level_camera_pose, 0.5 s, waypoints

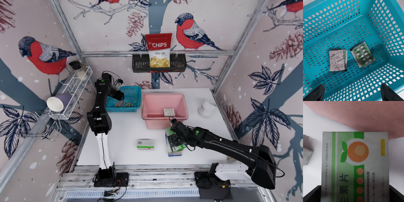R 154 755 334, -18 88 43, 93 0 38, 86. L -263 718 662, 21 89 41, 88 1 -47, 77. Camera 886, 0 76 65, 100 0 0
R539689334482588543593500538086 L434680416521589541588501453077

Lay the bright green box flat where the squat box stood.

R539689334482588543593500537074 L434680416521589541588501453076
